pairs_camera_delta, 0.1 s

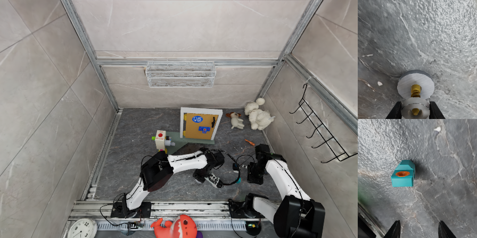R 399 331 810, 0 64 77, 33 -73 60, 44. L 125 334 834, -2 65 76, -61 60 -52, 29. Camera 901, 0 -64 -77

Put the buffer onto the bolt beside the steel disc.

R: position x=+0 y=+0 z=+0 rotation rx=+0.0 ry=-0.1 rz=+0.0 grip=+1 | L: position x=+0 y=+2 z=+1 rotation rx=+0.5 ry=+0.6 rz=+0.8 grip=-29
